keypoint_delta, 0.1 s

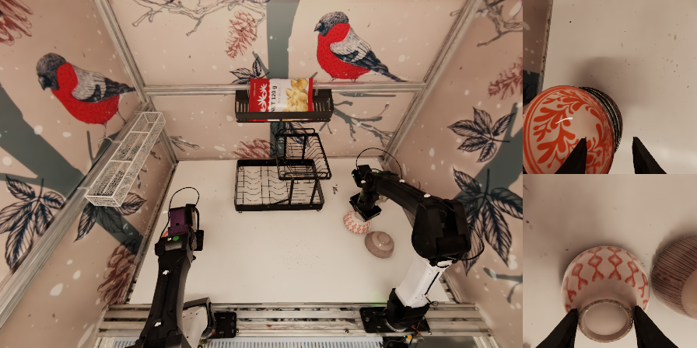R 400 792 473, 16 98 6, 41 -1 -91, 47. L -270 729 344, -26 84 47, 97 24 10, 39. Camera 855, -1 75 66, 100 2 0

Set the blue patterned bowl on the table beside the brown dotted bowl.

R501502500518499458481500541 L500509502496500498505503499
